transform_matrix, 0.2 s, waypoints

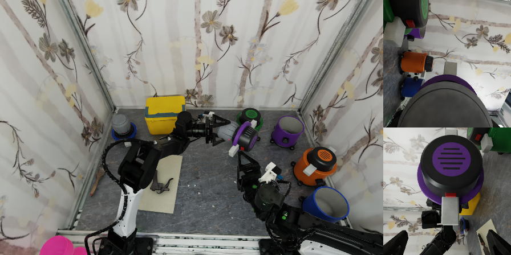R 245 -124 256, 97 25 -5, -3 -11 -99, 98. L 406 -88 241, -2 -100 4, 14 4 99, 88. Camera -133 39 920, 63 2 -77, 2 -100 -1
right matrix: 0.257 -0.025 0.966 0.245 -0.961 -0.110 0.253 -0.124 0.100 -0.994 -0.052 0.256; gripper: 0.098
left matrix: 0.991 0.135 -0.023 0.406 -0.028 0.037 -0.999 -0.088 -0.134 0.990 0.040 0.241; gripper: 0.088

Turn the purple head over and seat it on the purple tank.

right matrix: 0.256 -0.025 0.966 0.245 -0.961 -0.110 0.252 -0.124 0.100 -0.994 -0.052 0.256; gripper: 0.099
left matrix: 0.991 0.134 -0.017 0.406 -0.022 0.038 -0.999 -0.088 -0.133 0.990 0.041 0.243; gripper: 0.070
